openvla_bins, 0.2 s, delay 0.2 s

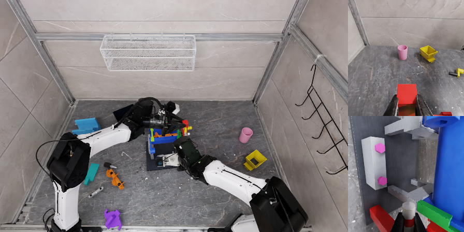R 16 164 849, -29 -4 96, -8 -99 -7, 13. L 35 32 830, 96 7 25, 11 76 -63, 22. Camera 873, 0 -65 -76

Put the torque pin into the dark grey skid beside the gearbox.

128 128 128 128 128 128 0 128 128 128 128 128 128 0
